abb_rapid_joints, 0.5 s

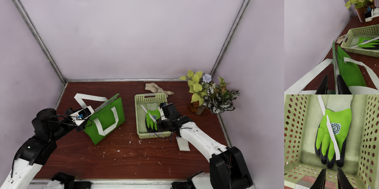R joints 25 79 51 -30 -4 15, 308 -158 103, 44 26 -86, 22 -96 -17, 18. L joints -15 44 51 -25 18 44, 263 176 321, 79 -55 -28, -59 -54 -59, 16. Camera -107 -59 885, 63 1 -77, 1 -100 -1
T_ROB_R: MoveAbsJ [24.8,79.3,50.6,-29.6,-3.9,14.7], vmax, fine, tool0;
T_ROB_R: g_MoveTo 17.6;
T_ROB_L: MoveAbsJ [-15.5,43.7,51.0,-24.5,18.5,44.1], vmax, fine, tool0;
T_ROB_L: g_MoveTo 16.1;

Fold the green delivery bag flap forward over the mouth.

T_ROB_R: MoveAbsJ [23.6,70.0,57.5,-46.8,-4.7,13.5], vmax, fine, tool0;
T_ROB_R: g_MoveTo 59.8;
T_ROB_L: MoveAbsJ [-13.4,53.8,63.6,-39.6,17.5,38.4], vmax, fine, tool0;
T_ROB_L: g_MoveTo 17.0;
